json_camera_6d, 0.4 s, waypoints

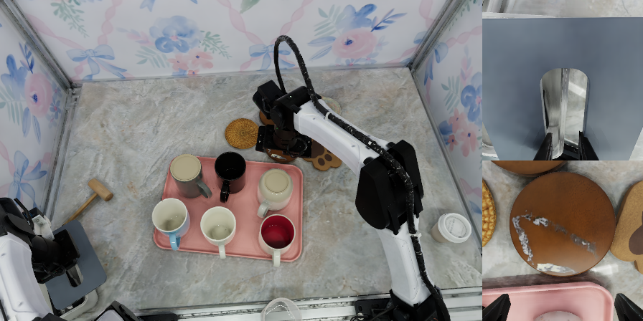R 113 -26 880, 5 34 94, 98 14 -10, 93. L -380 226 703, -2 44 90, 82 -51 27, 20. Camera 834, 0 -46 -89
{"right": {"position": [0.113, -0.026, 0.880], "rotation": [0.168, -0.931, 0.324, 0.985, 0.142, -0.103], "gripper": 0.093}, "left": {"position": [-0.380, 0.226, 0.703], "rotation": [-0.573, -0.741, 0.351, 0.819, -0.505, 0.271], "gripper": 0.020}}

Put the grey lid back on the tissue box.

{"right": {"position": [0.113, -0.026, 0.880], "rotation": [0.168, -0.931, 0.324, 0.985, 0.141, -0.103], "gripper": 0.093}, "left": {"position": [-0.437, 0.246, 0.692], "rotation": [-0.513, -0.810, 0.283, 0.855, -0.452, 0.256], "gripper": 0.029}}
